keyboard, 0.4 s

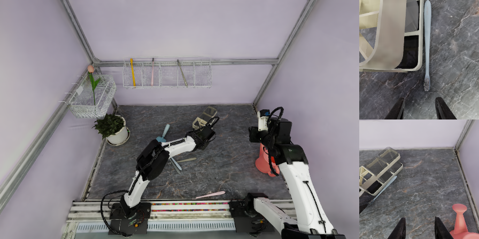R 364 596 419, 2 59 81, 100 0 -2, 36. L 127 819 494, 15 79 60, 79 27 -55, 39. Camera 884, 0 78 63, 100 0 0

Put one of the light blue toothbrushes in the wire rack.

L> d15 f25 w16 e4 l1 x16
